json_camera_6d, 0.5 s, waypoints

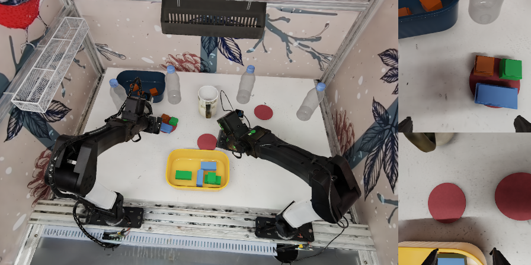R 105 33 944, -17 1 99, 96 24 16, 48. L -209 -51 1032, 13 -15 98, 97 23 -10, 91. Camera 946, 1 -53 -85
{"right": {"position": [0.105, 0.033, 0.944], "rotation": [0.231, -0.972, 0.053, 0.959, 0.236, 0.157], "gripper": 0.048}, "left": {"position": [-0.209, -0.051, 1.032], "rotation": [0.211, -0.961, -0.176, 0.968, 0.231, -0.097], "gripper": 0.091}}

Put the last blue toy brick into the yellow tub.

{"right": {"position": [0.130, -0.049, 0.961], "rotation": [0.257, -0.932, -0.257, 0.929, 0.164, 0.333], "gripper": 0.049}, "left": {"position": [-0.175, -0.047, 1.041], "rotation": [0.322, -0.944, 0.069, 0.937, 0.307, -0.169], "gripper": 0.091}}
